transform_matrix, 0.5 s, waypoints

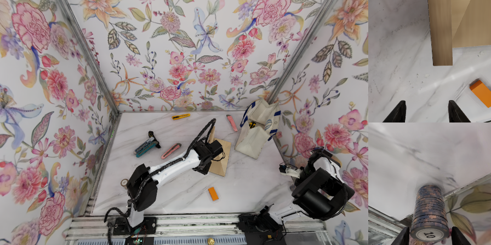R 159 -545 66, -11 -17 -98, 79 -61 1, 49. L 240 -6 133, 23 -1 -97, -44 -89 -9, 49. Camera -89 79 899, 63 -2 -77, -2 -100 1
right matrix: 0.602 0.790 -0.115 0.159 0.772 -0.612 -0.169 -0.545 -0.204 0.013 -0.979 0.066; gripper: 0.049
left matrix: 0.869 -0.441 0.226 0.240 -0.451 -0.893 -0.009 -0.006 0.205 -0.094 -0.974 0.133; gripper: 0.049

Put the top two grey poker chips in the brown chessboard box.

right matrix: 0.601 0.791 -0.115 0.159 0.773 -0.611 -0.169 -0.544 -0.204 0.013 -0.979 0.066
left matrix: 0.836 -0.534 0.125 0.252 -0.533 -0.845 -0.044 0.084 0.129 -0.029 -0.991 0.158; gripper: 0.048
